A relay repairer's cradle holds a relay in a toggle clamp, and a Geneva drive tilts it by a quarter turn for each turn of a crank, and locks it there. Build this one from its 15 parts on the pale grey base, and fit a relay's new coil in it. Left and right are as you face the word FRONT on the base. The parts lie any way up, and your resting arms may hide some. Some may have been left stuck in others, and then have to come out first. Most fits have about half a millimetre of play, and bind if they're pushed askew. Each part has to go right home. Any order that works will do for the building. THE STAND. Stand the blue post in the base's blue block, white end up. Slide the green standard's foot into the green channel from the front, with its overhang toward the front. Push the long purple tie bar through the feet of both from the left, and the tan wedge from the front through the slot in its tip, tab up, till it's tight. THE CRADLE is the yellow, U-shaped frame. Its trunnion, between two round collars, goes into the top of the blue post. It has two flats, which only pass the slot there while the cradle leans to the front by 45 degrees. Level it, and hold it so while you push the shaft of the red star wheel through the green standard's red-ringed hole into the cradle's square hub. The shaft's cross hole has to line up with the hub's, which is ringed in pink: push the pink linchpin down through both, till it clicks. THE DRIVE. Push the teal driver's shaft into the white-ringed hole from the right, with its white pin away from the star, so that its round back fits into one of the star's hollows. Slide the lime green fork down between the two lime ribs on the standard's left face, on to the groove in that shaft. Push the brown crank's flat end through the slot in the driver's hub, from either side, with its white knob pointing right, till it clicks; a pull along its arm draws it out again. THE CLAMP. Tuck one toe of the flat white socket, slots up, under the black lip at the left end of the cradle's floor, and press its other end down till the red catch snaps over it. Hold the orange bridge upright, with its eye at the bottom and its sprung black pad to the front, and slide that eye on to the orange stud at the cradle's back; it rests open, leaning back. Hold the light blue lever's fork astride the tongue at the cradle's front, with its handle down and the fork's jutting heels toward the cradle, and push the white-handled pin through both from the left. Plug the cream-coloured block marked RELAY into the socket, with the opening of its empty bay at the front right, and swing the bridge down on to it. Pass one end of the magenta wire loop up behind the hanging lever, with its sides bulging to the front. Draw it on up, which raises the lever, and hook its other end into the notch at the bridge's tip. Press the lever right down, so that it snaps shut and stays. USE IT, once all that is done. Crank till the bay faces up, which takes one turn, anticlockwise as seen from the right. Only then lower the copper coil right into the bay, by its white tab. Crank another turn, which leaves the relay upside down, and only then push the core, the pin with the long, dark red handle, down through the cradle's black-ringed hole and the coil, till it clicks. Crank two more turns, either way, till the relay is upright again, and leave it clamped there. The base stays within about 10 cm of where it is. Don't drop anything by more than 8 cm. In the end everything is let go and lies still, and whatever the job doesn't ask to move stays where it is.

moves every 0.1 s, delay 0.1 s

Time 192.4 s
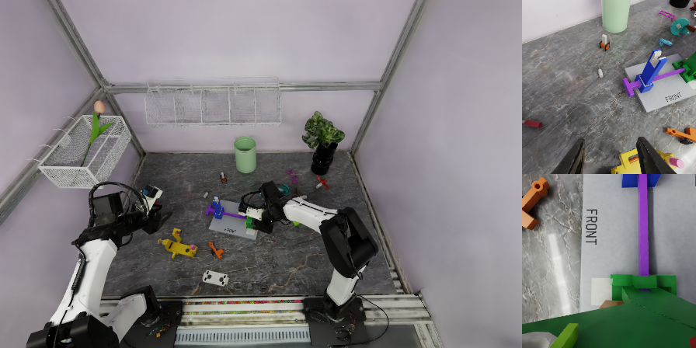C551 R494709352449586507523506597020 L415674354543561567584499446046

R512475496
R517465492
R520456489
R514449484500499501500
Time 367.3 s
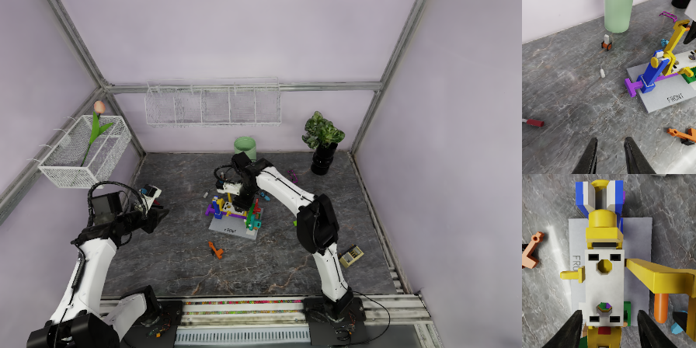C551 R479691366464593503524507597054 L414674354542561567585499447023

R506492494
R504497497
R502502499
R501503501
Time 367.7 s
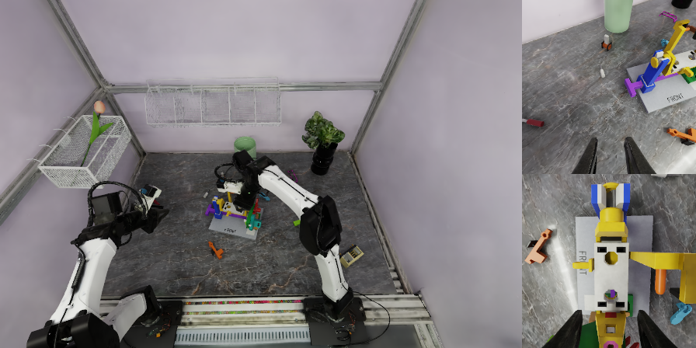C551 R481688364464593502524507597054 L414674354542561567585499447023

R500502502
R500502502
R499502501
R499502501
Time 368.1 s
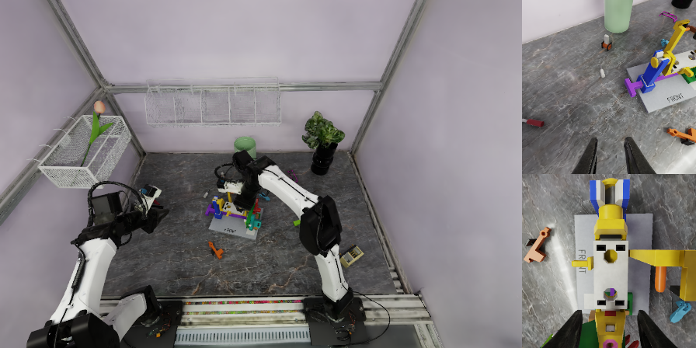C551 R481688364465594503524506597054 L414674354542561567585499447023

R499502501
R499502501
R499502501
R499502501
R503486498499503500537
R508471495497506499537
R517463492495514499519
